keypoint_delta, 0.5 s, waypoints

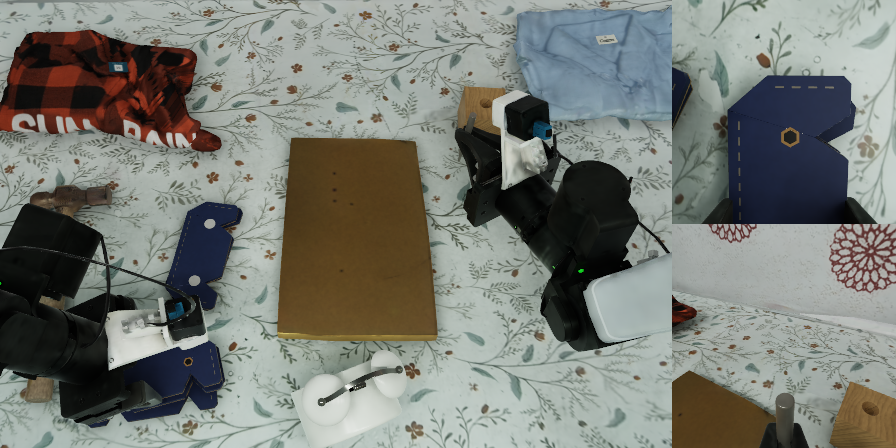R 155 580 425, -47 13 87, 88 1 47, 7. L -191 652 181, 35 93 9, 27 -1 -96, 60. Camera 696, 1 88 48, 100 -1 0

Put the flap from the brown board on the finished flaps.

R500500500505500503494500497 L499510500496501516504500485
